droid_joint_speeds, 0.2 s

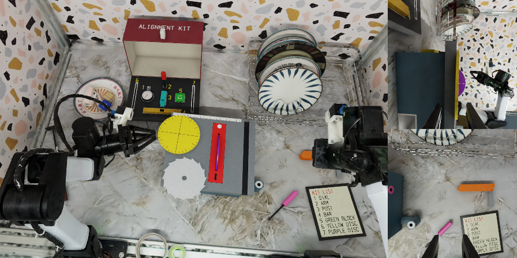R joints 5 72 76 -70 2 5, 272 -290 223, 42 0 -91, 0 -100 0, 27. L joints 4 102 28 56 73 -73, 323 166 125, 34 -94 -7, 3 -7 100, 29. Camera -7 22 887, 43 2 -90, 8 -100 1

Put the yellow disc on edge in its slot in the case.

[0.00, 0.00, 0.00, 0.00, 0.00, 0.00, 0.71, -0.10, 0.06, 0.01, 0.24, -0.14, -0.19, 0.68]
